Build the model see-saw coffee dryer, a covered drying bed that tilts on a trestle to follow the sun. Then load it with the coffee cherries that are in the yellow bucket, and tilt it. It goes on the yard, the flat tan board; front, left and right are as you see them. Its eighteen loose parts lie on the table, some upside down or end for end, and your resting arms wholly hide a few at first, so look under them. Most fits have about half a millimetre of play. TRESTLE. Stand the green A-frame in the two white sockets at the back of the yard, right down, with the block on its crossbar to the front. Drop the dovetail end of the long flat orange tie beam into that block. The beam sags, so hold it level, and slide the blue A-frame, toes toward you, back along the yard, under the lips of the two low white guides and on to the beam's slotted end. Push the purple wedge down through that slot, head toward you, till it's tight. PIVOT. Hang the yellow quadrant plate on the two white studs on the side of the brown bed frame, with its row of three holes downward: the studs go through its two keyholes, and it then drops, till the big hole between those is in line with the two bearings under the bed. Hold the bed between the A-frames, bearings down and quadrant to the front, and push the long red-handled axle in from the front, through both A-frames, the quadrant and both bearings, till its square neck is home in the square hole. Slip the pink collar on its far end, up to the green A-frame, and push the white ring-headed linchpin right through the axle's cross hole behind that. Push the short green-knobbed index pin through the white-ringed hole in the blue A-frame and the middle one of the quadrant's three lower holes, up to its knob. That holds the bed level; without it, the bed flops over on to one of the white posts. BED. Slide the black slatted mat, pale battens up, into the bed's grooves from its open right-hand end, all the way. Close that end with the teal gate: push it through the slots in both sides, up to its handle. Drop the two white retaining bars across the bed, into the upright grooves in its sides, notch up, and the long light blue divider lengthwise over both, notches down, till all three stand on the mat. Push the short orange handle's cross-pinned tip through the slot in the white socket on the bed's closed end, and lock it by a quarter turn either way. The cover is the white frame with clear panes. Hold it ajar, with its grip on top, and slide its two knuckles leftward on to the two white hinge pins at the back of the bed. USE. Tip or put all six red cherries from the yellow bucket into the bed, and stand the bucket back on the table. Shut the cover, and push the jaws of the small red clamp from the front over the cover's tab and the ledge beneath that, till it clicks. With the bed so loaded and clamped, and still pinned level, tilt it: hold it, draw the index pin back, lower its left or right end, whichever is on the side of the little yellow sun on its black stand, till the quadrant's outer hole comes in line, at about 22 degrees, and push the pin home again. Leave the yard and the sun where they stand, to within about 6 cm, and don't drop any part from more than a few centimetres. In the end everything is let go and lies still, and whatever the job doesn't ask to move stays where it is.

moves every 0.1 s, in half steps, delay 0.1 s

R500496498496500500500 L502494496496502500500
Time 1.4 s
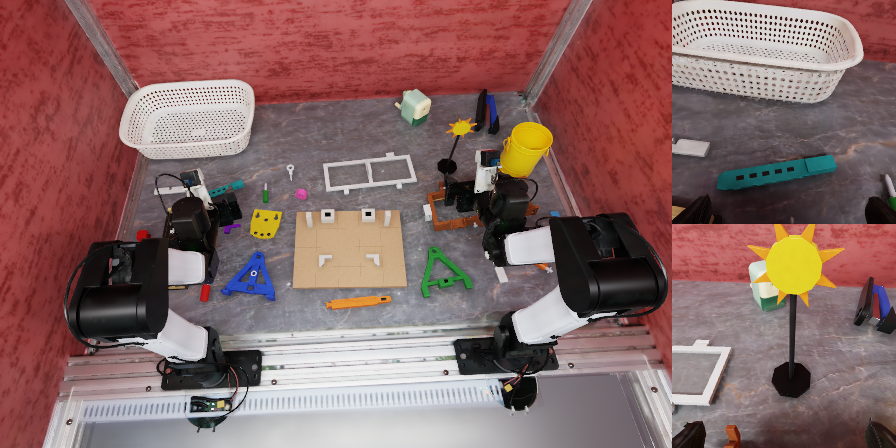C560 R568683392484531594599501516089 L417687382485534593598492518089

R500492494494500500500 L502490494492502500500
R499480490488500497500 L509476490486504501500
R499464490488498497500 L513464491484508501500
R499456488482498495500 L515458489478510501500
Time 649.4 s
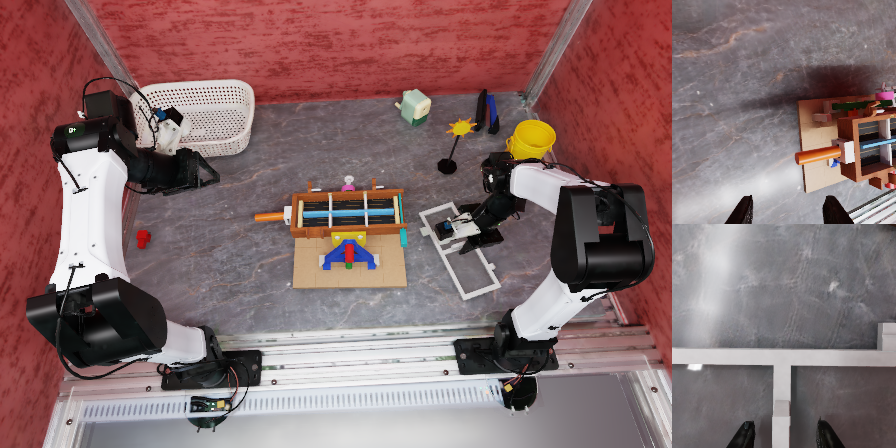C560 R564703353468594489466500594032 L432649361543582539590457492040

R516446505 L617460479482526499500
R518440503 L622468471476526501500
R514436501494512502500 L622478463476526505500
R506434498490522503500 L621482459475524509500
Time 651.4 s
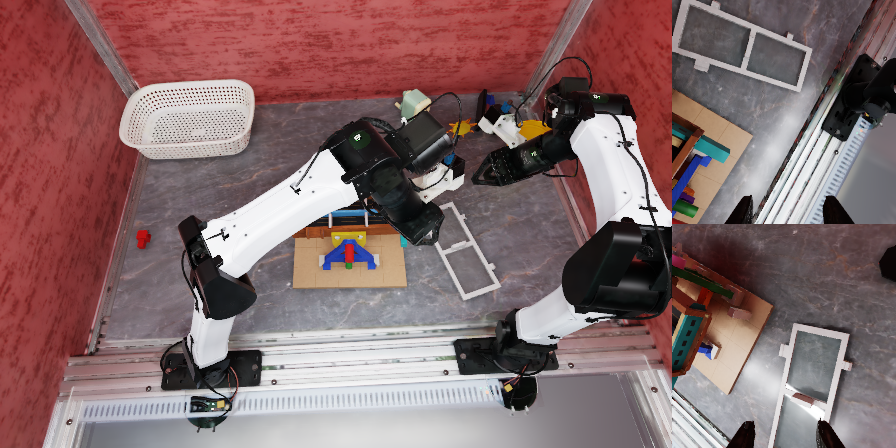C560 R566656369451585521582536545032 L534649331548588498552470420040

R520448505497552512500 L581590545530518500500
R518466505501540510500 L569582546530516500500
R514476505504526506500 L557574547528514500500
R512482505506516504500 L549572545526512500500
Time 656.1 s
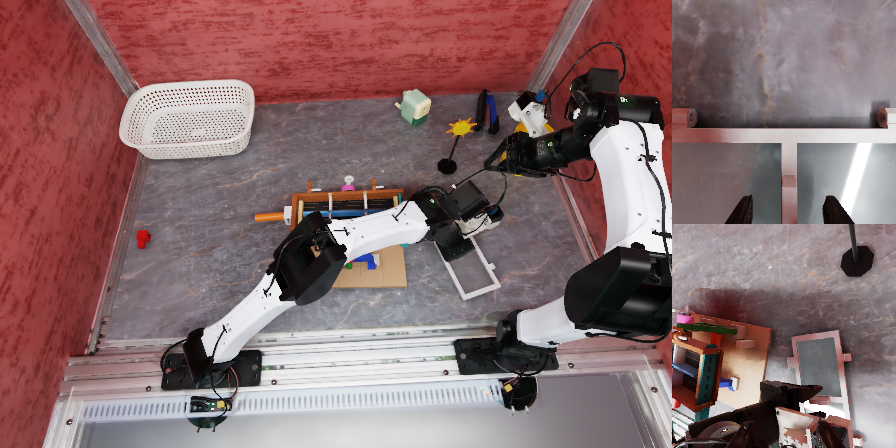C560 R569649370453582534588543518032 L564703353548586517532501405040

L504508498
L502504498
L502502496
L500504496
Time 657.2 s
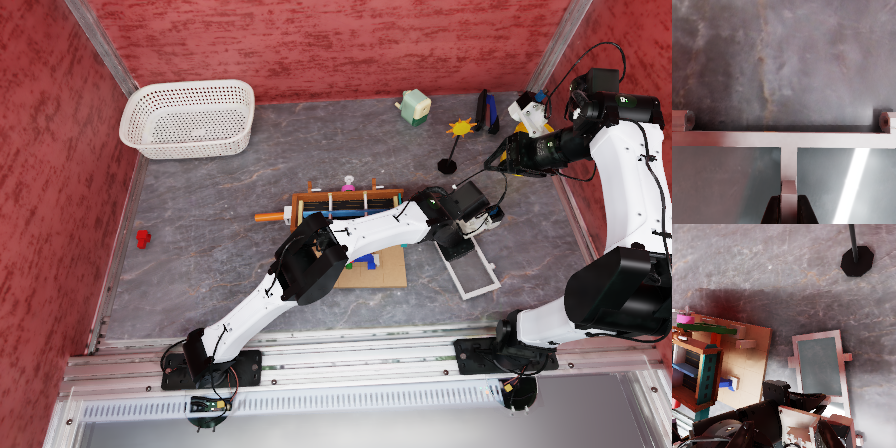C560 R569649370453582534588543518032 L565703354548586517533500405008

L496504498498500502492
L496504498500500502492
L498504498
L498504498
L496504500
L496502500
L496504500
L496502498
L496502498
L496504500
L496504500
L498502498
L498504498
L498502498
L496502500
hold
L498502498
L498502498
L498502498
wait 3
L498504498
L498502498
hold
L496502500
L496502500
R520498503 L498492500
R540496506 L500482498
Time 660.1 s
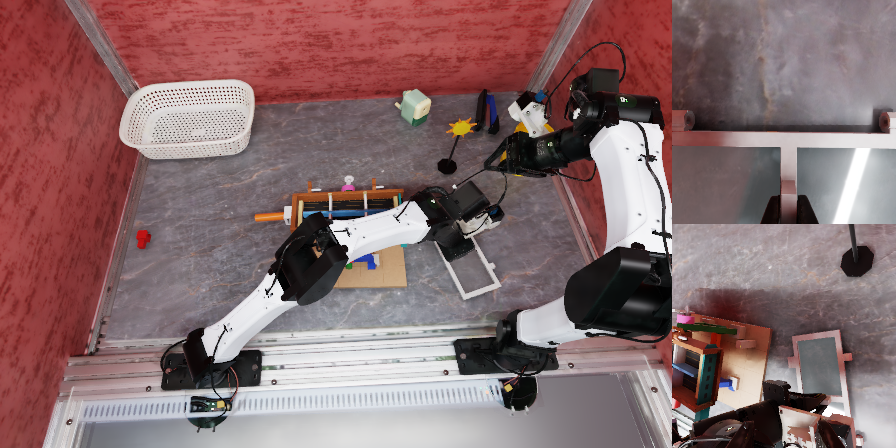C560 R569649370453582534589543518033 L565703354548586517533500406008

R564492510498500498500 L500472498
R574496510 L502462500
R578502503494494500500 L504448502500500496492
R580504495494492502500 L512436505502498492493
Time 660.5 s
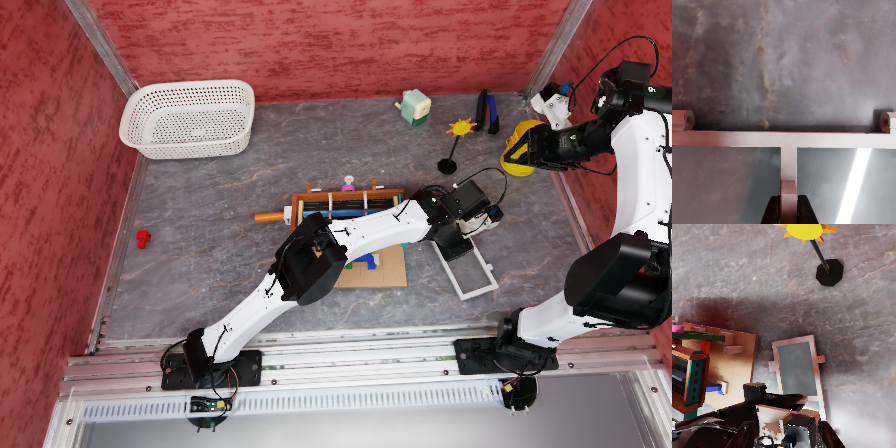C560 R580646373456582537590541515033 L563703353545588516533500406008

R565504490496490504500 L521414509507496484493
R547504489496488504500 L527392514509492481493
R519506487496488506500 L531370520512488473493
R503506490496490506500 L533348520514484469493
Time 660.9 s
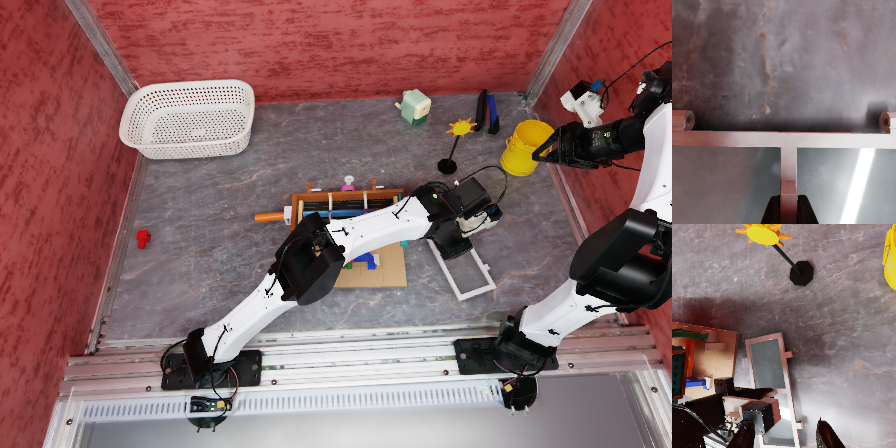C560 R592645373457582537590540515033 L561700352542590515535500406008

R496508492496492506500 L529340520514482465493
R496508496496494504500 L529324518514482463493
R498508498496496504500 L529312518516482459493
R498508498496498504500 L527312520516482459493
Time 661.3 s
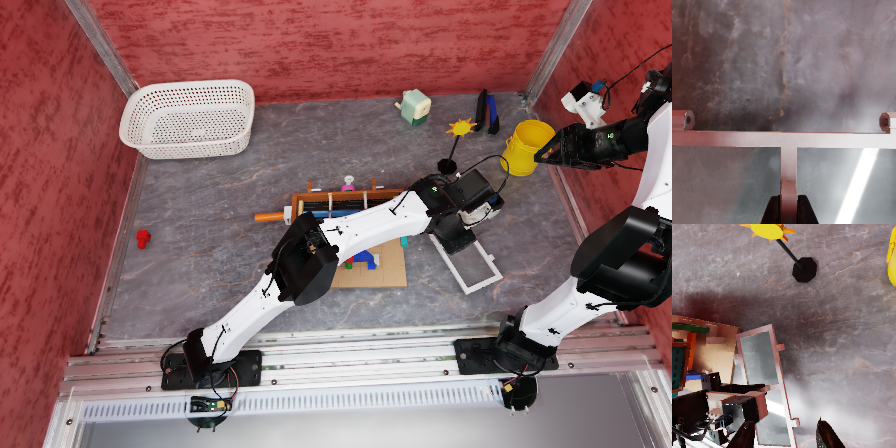C560 R592645372455582536590541518033 L561693354543588519542499409008

R498506500 L521314517516480459493
R500504500 L515314517516478459493
L505306518515474457493
L499296520515470455493
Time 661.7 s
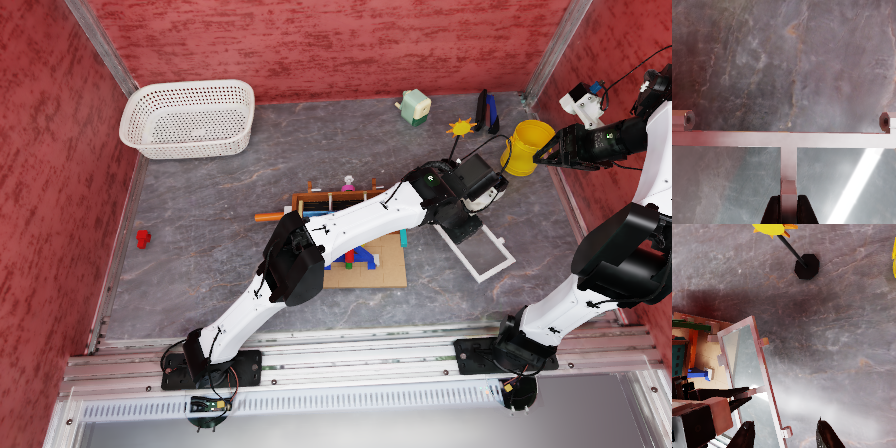C560 R592646372454582534589542518033 L561680355548584526550498414008

L489288521515468453493
L481286523515466451493
L466288526515462451493
L458292526513458453493
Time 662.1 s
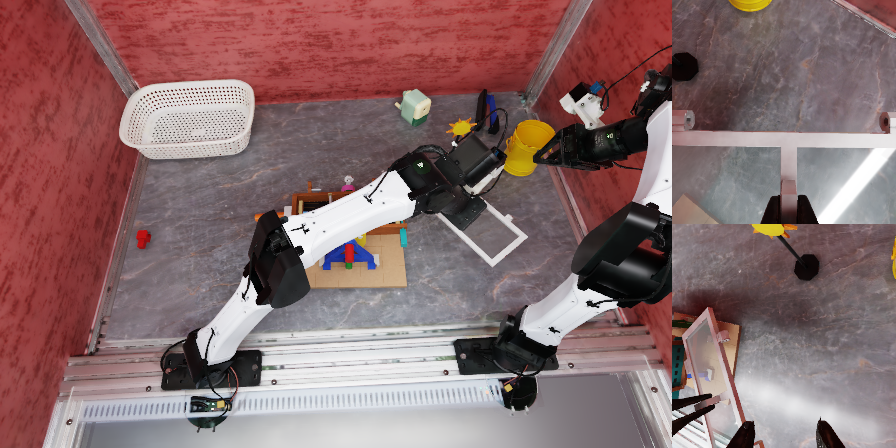C560 R592646372454582534589542518033 L558663356552578534561494421008

L442304529511454455493
L428314532507450454493
L410324537505446456493
L398330536504442458493
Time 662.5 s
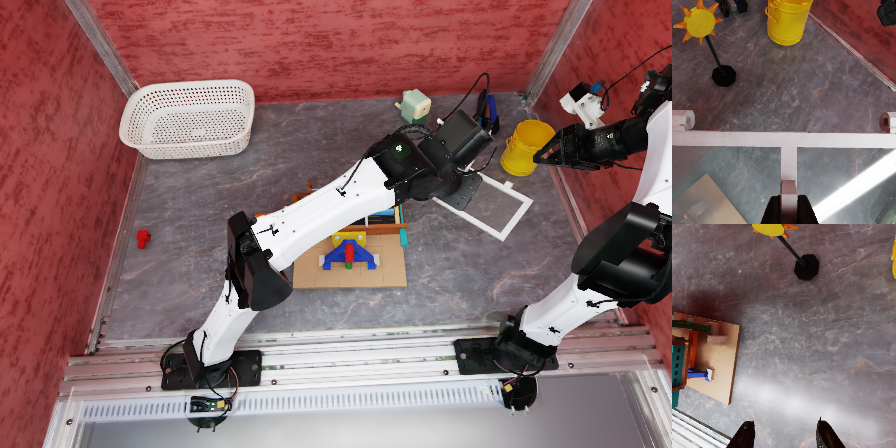C560 R592646372454582534589542518033 L550646359552573545575486435008

L384352535502440462493
L374372535500438466493
L368402534497436476493
L362430534493436484493
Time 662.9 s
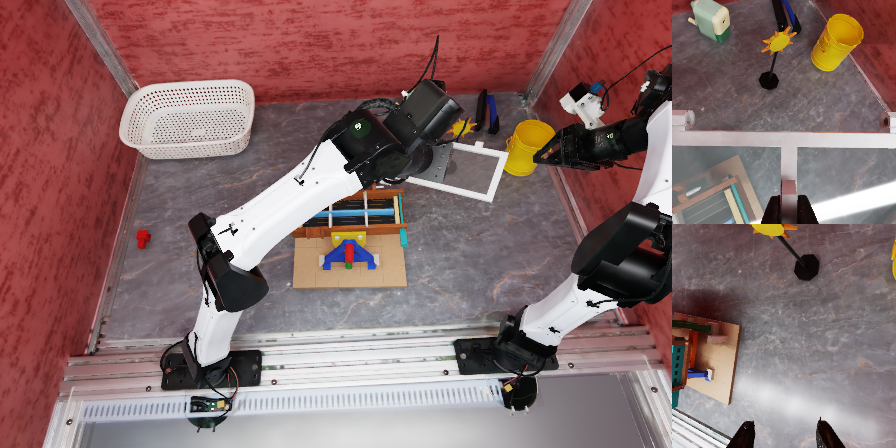C560 R592646372454582534589542518033 L536634363545570555587478456008

L372464528488442493493
L380484523486448499493
L395498514484456503493
L407508509484462507493
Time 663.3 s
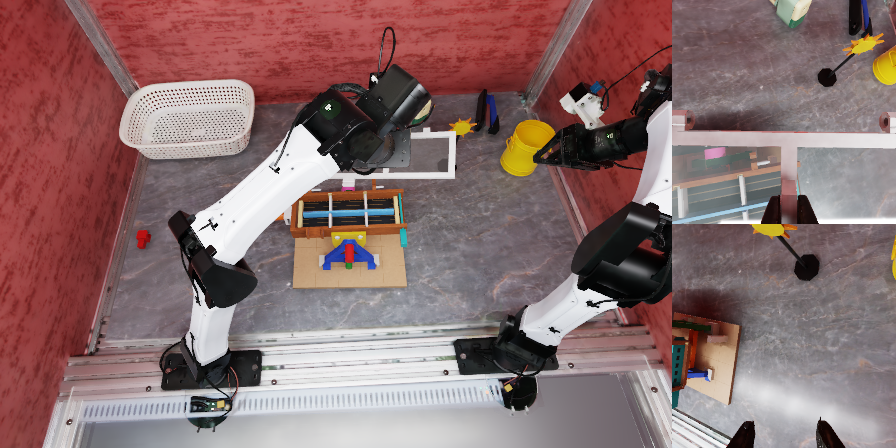C560 R592646372454582534589542518033 L514636368523579556597480488008

L428526502477472511493
L442544499473478514493
L468564492465488514493
L489576483459496512493
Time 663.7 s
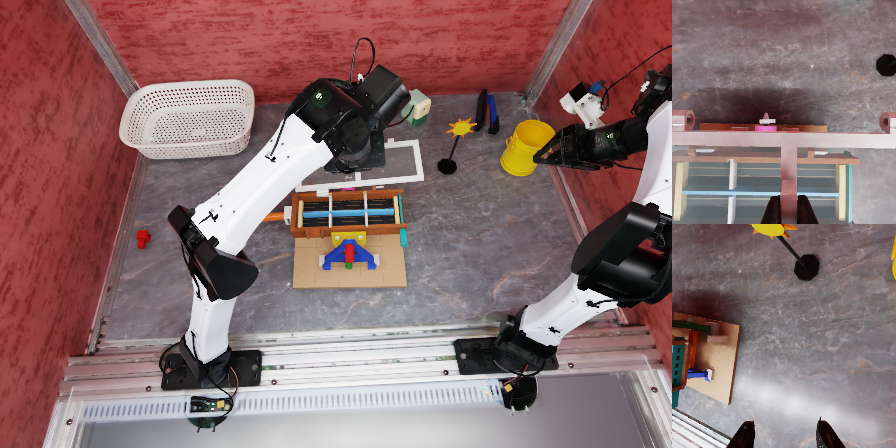C560 R592646372454582534589542518033 L502645368506589545599491504008

L513564477464504504493
L528548474470508496493
L531524476481508491493
L531510482487508487493
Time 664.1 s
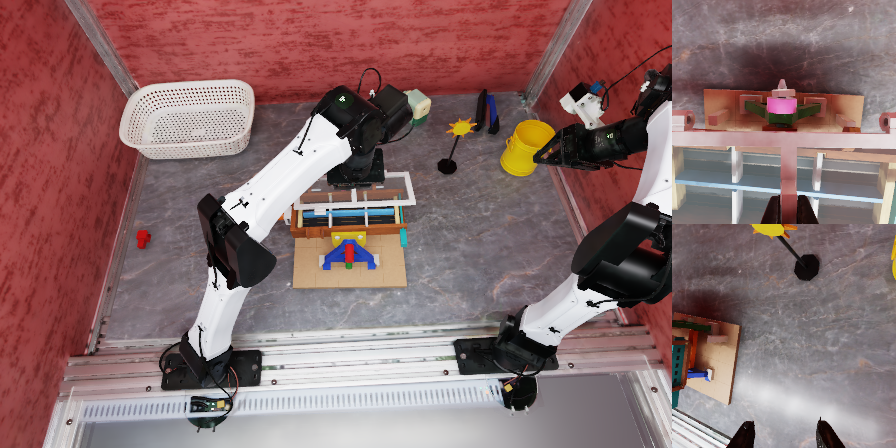C560 R592646372454582534589542518033 L501659364498597525600500505008

L527502488493506488493
L522502493497506490493
L518502495498504492493
L518498499503504490493
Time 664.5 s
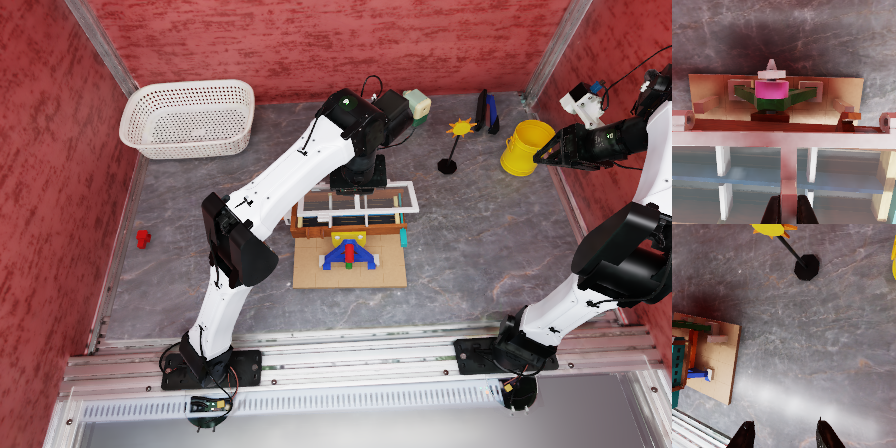C560 R592646372454582534589542518033 L503662362501598519600499504008

L516492501505504490493
L516490499503502490493
L516488501502502492493
L514490499502502492493
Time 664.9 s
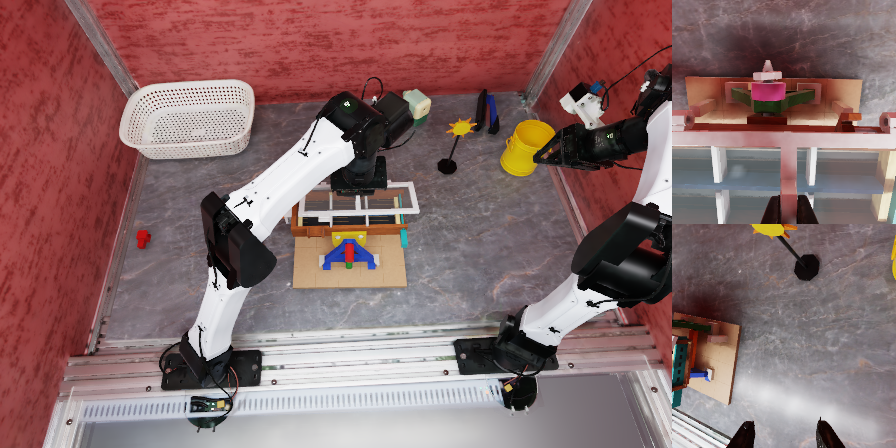C560 R592646372454582534589542518033 L503662362501598520600498503008

L514488501502502492493
L514488501502502492493
L512490499500502492493
L512490499502502492493
L512490499502502492493
L512490499502502492493
L512490499502502494493
L508490500
L504492500
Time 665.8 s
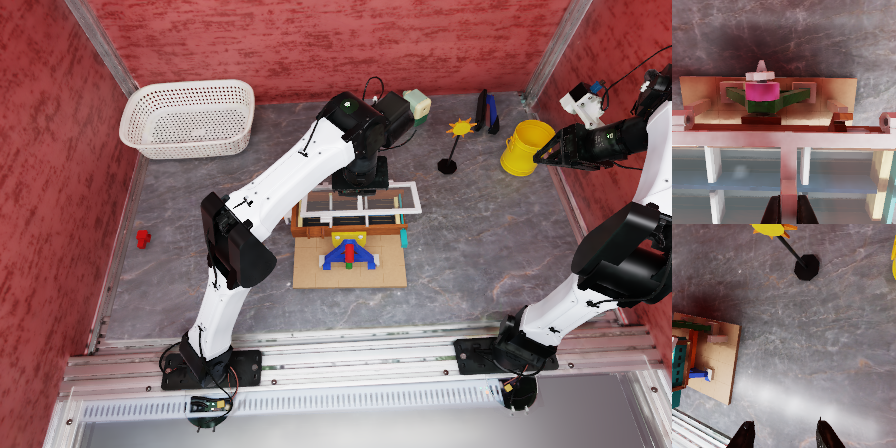C560 R592646372454582534589542518033 L504662362503598519600497503008

L502492500
L500492502
L498492502
L496494502
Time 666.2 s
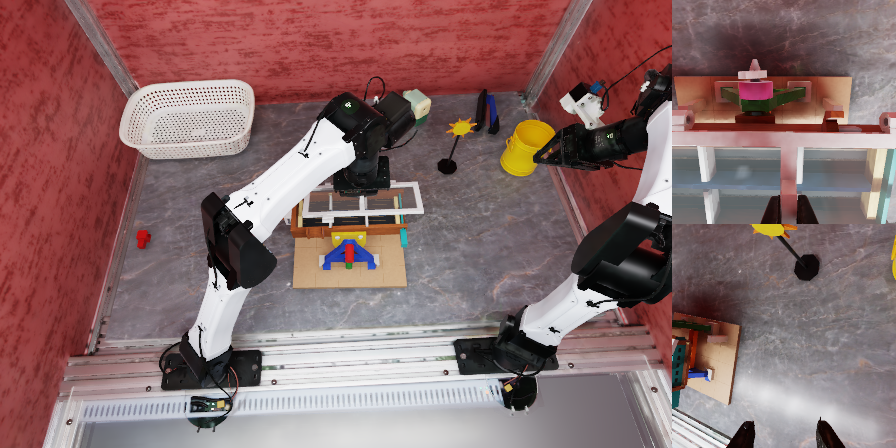C560 R592646372454582534589542518033 L505662362504598519600495502008

L496494502
L494494504
L496494502
L496494502
L496494502
L494496502
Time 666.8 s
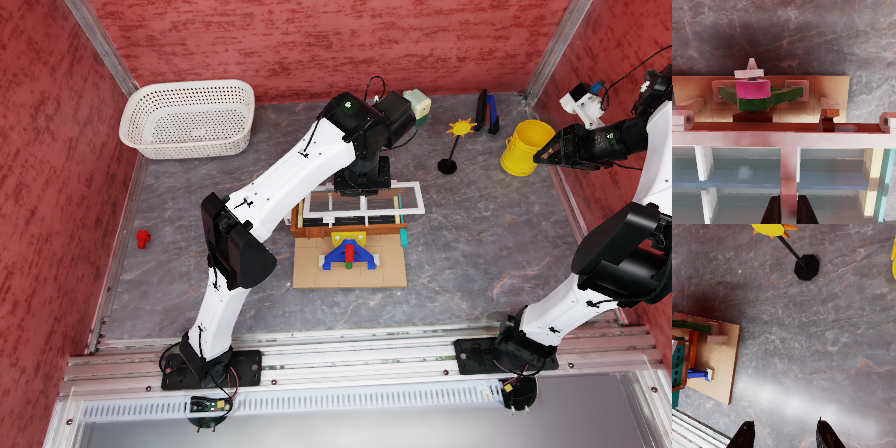C560 R592646372454582534589542518033 L506662362505598519600495502008

L494498502
L494498502
L494498502
L490500499
L488504497
L486506495500498500493
L488512495
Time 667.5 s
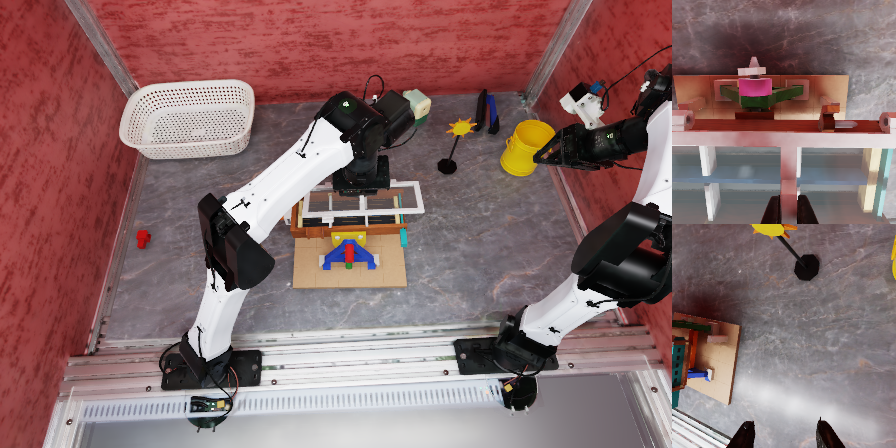C560 R592646372454582534589542518033 L505661361505598520600494502008

L492516500
L496518500
L498516504
L500514504
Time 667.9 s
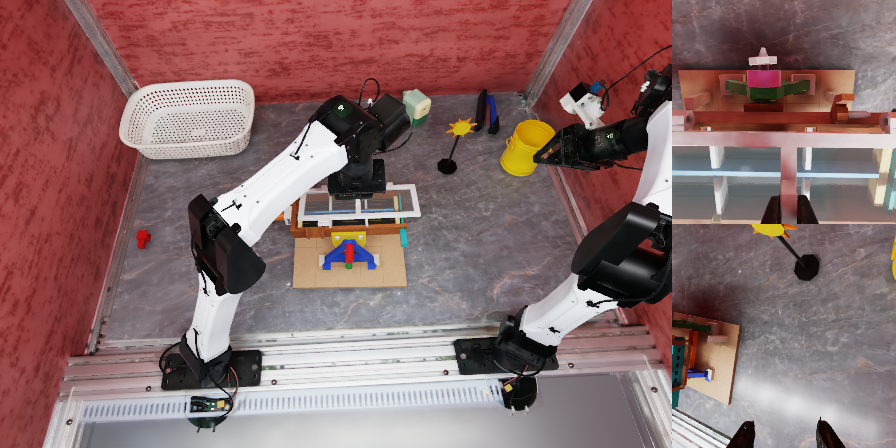C560 R592646372454582534589542518033 L503661359505598519600494502008

L502512506
L502512504
L502512504
L500512504
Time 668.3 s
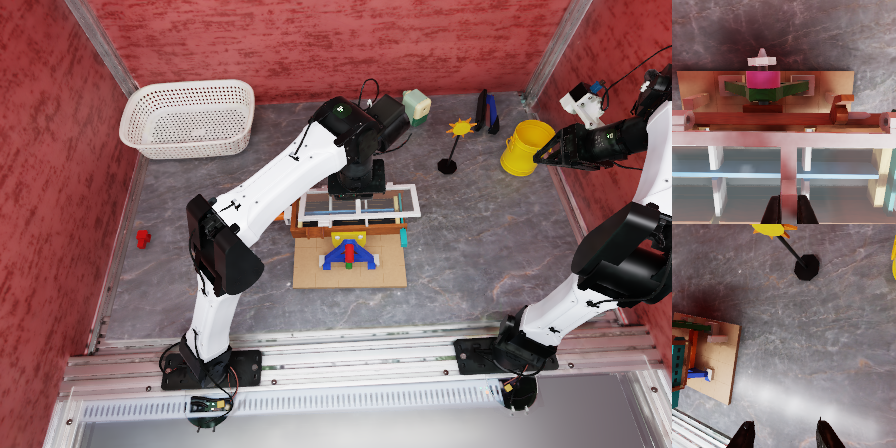C560 R592646372454582534589542518033 L503661360506598520600494502008

L500510502
L500508502
L500504502
hold
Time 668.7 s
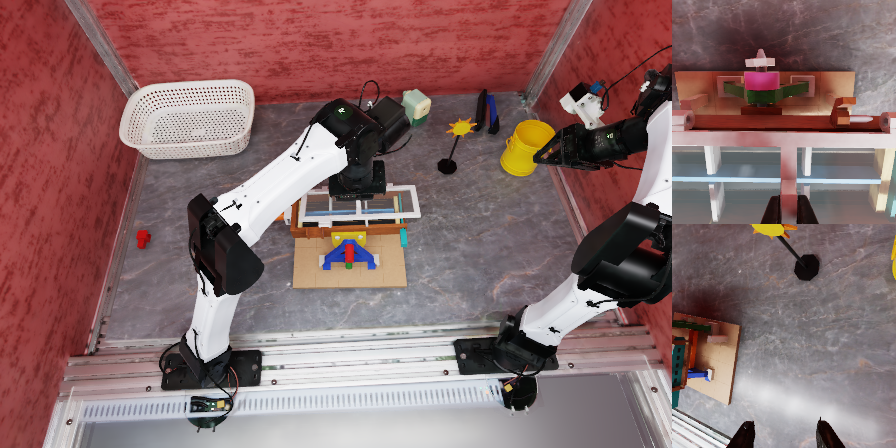C560 R592646372454582534589542518033 L504663360506598520600494502008

hold
L498504502498500502493
L496504504
L496504504
L498504502
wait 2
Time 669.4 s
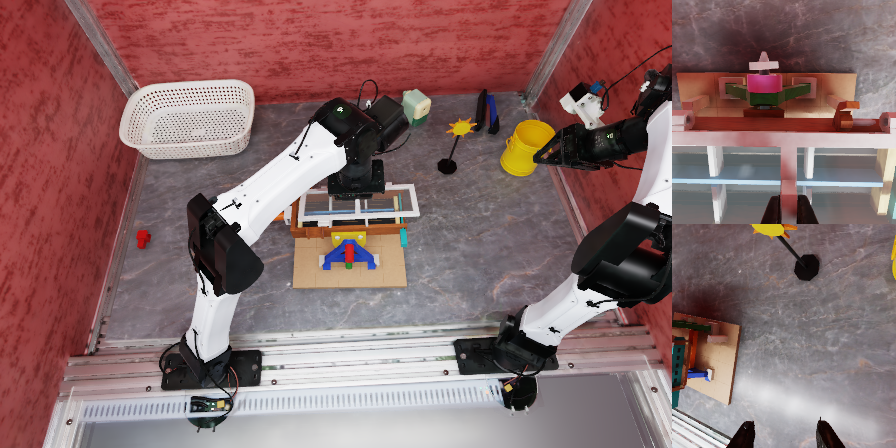C560 R592646372454582534589542518033 L503663360505598520600494502008

L500504500
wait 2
L502504500
L502506500
L502508500
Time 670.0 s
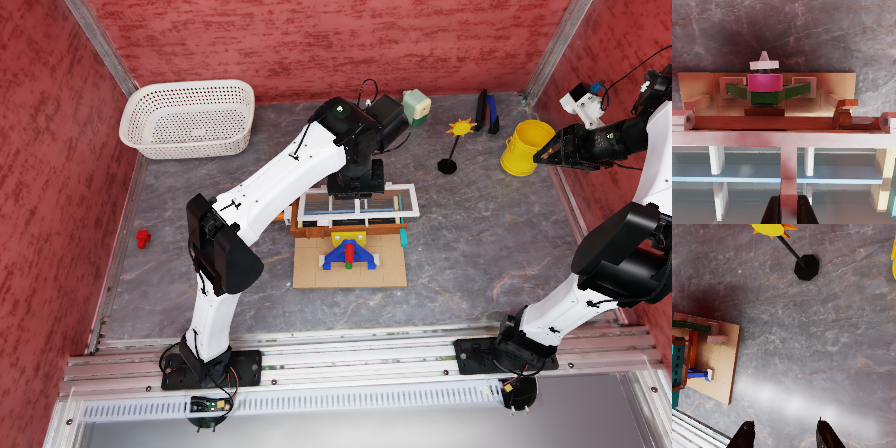C560 R592646372454582534589542518033 L503662360506598520600494502008

L502508500
L502506500
L502504500
hold
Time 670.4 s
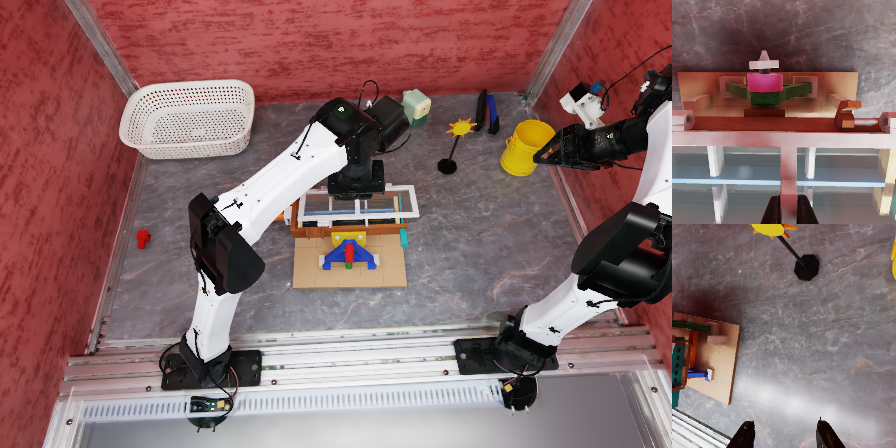C560 R592646372454582534589542518033 L503663360505598519600495502008

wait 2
L498500500
L496500500498498498493
L494500500
L492502500
L488500499500498500493
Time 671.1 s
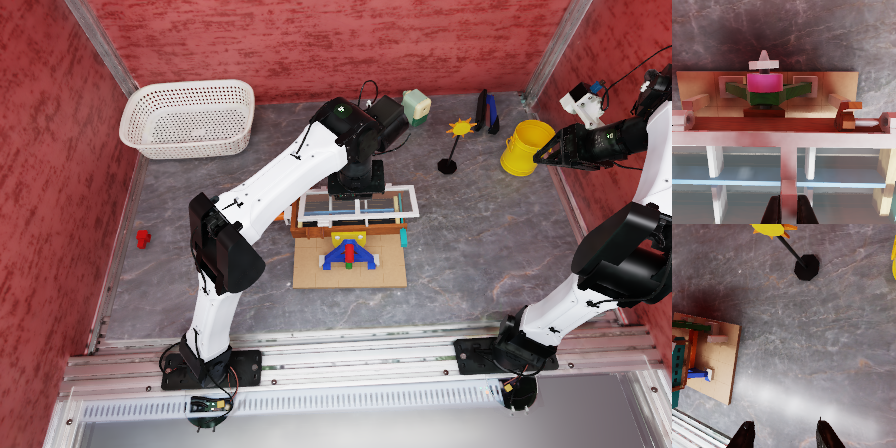C560 R592646372454582534589542518033 L503663360505598519600494502008

L486500497500498502493
L484500497500498504493
L480498499
L476498499
L472498498
L468498498
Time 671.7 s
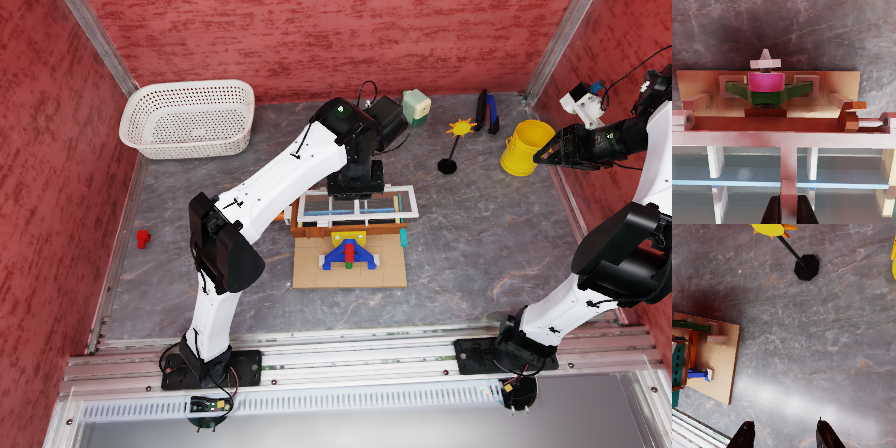C560 R592646372454582534589542518033 L503663360505598518600494502008

L500500500500500500493
hold
hold
hold
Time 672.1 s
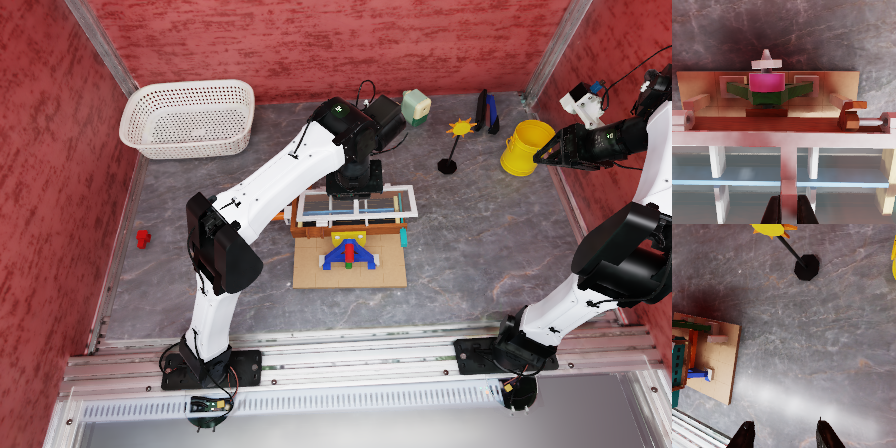C560 R592646372454582534589542518033 L502663360506598518600494502008

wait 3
L498502500
L498500498504500500493
L496500498
L492500500
L500500500500500500493
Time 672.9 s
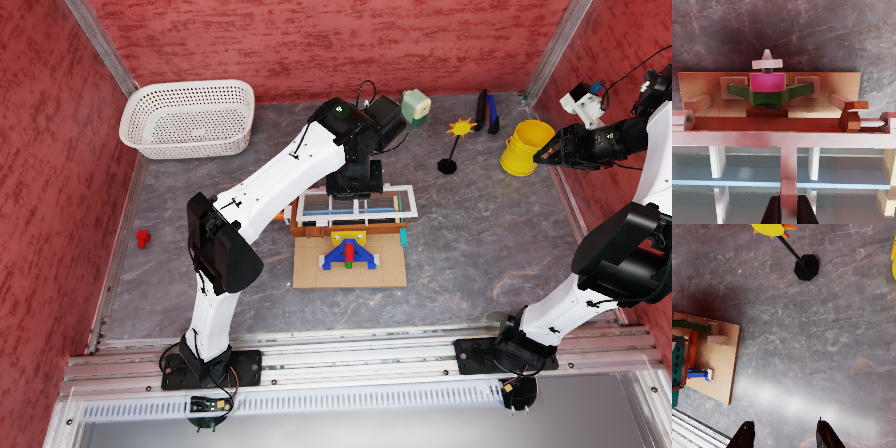C560 R592646372454582534589542518033 L502663361505598519600494502008

hold
hold
hold
hold
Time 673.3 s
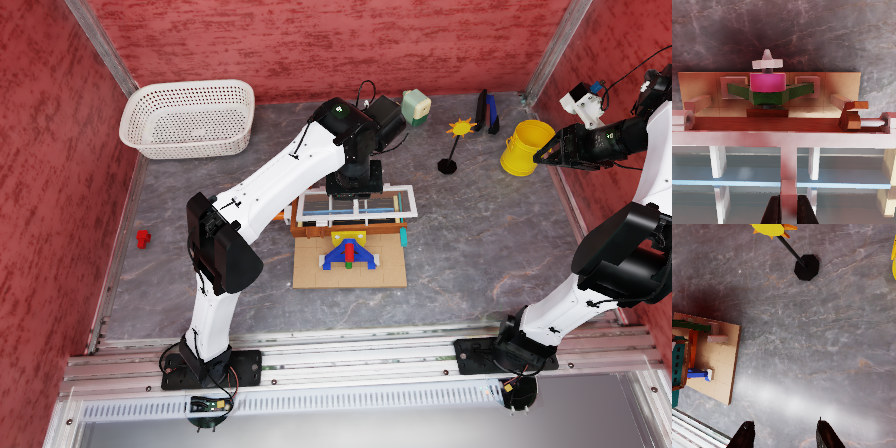C560 R592646372454582534589542518033 L502663360505598519600494502008

L500498500
L502496498
L502496498
L502496498
L502496498
hold
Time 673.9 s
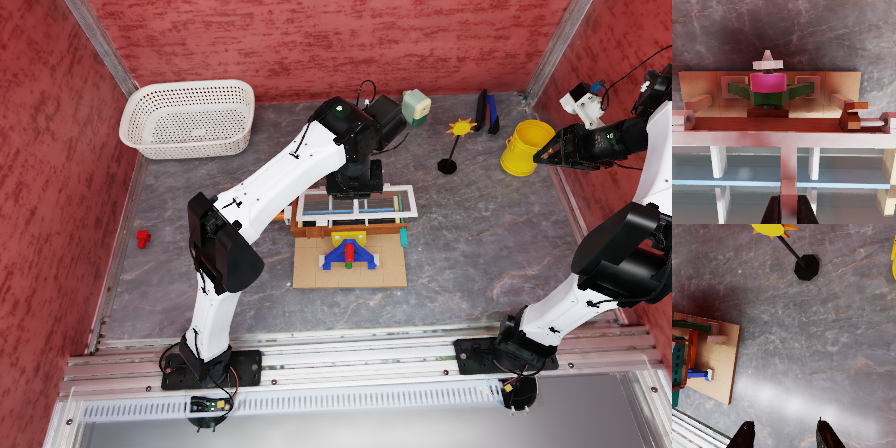C560 R592646372454582534589542518033 L502663360505598518600495502008

hold
L502498496502498498493
L502498494
L500498494
L498498498
L496496498
